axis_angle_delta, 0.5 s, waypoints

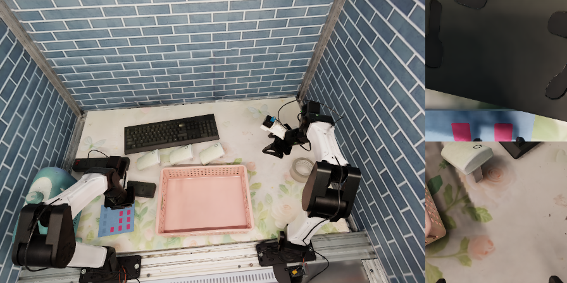R 361 -297 161, 33 58 -75, 87 -50 0, 73. L 217 272 21, -2 0 -100, 9 -100 0, 24. Camera -119 -46 904, 57 -4 -82, -9 -100 -1

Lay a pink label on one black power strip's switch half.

right position: 0.0 0.0 0.0; gripper: 7.3
left position: 0.1 -0.1 -1.6; rotation: -0.06 -0.91 -0.40 0.7; gripper: 2.4
